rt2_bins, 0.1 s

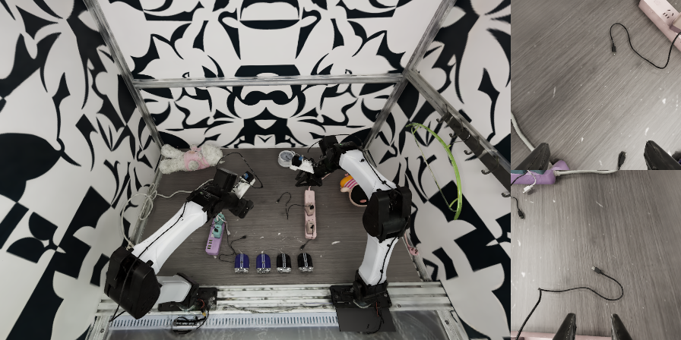R 395 -117 174, 4 66 -75, 100 -8 -2, 28. L 304 109 179, 45 -43 -78, -69 -72 0, 73. Camera -121 67 901, 62 -1 -78, -1 -100 0

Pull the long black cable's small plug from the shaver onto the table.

0 128 128 128 128 128 128 181 128 128 128 128 128 127 62
